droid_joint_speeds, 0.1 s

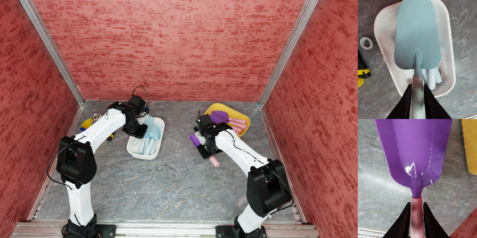R joints 23 95 75 -59 6 -7, 315 -186 110, 20 -4 -98, 48 -86 13, 20. L joints -21 115 101 -63 1 0, 406 141 116, 20 -9 -98, -38 -93 1, 21. Camera -118 -45 892, 63 0 -78, 1 -100 1

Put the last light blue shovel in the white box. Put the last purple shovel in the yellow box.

[-0.64, 0.63, 0.74, 0.06, -0.06, -0.96, 1.00, 0.00, 0.09, -0.32, 0.38, 0.00, -0.06, 1.00]
